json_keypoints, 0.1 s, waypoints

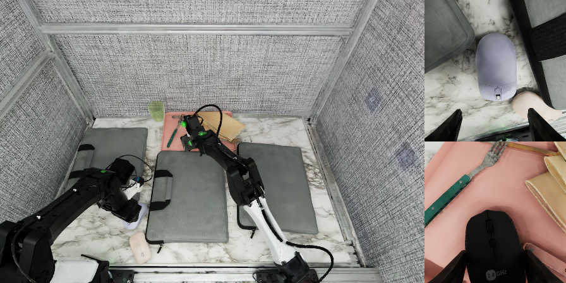R 579 40 32, 61 26 -75, 40 -92 1, 63. L 202 251 77, -1 1 -100, -42 -91 0, 75. Camera -116 -54 887, 63 0 -78, 0 -100 0
{"right": {"points": [506.1, 9.2, 122.1, 562.6, 78.1, 31.6, 596.0, 2.1, 32.7]}, "left": {"points": [203.9, 250.7, 196.9, 182.3, 208.5, 77.0, 222.3, 294.2, 76.9]}}

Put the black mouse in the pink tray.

{"right": {"points": [508.8, 12.0, 141.3, 570.8, 79.0, 56.2, 599.9, 17.2, 56.2]}, "left": {"points": [204.7, 252.0, 196.7, 182.5, 208.6, 77.1, 222.8, 295.2, 76.4]}}
